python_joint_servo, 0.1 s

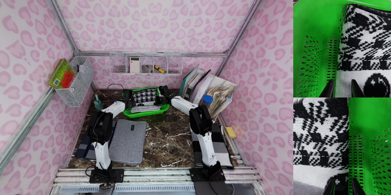R joints 26 131 104 -24 -1 21, 529 -38 73, 55 30 -78, 17 -95 -24, 25. L joints -15 112 79 -18 -5 -28, 495 187 82, 62 -8 -78, 18 -96 23, 26. Camera -122 60 882, 65 0 -76, -1 -100 -1
right.servo_j([0.456, 2.283, 1.822, -0.425, -0.021, 0.371])
right.gripper.move(0.025)
left.servo_j([-0.260, 1.962, 1.371, -0.307, -0.088, -0.487])
left.gripper.move(0.026)

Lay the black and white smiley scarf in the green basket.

right.servo_j([0.463, 2.198, 1.920, -0.590, -0.014, 0.373])
right.gripper.move(0.026)
left.servo_j([-0.279, 1.825, 1.500, -0.528, -0.101, -0.501])
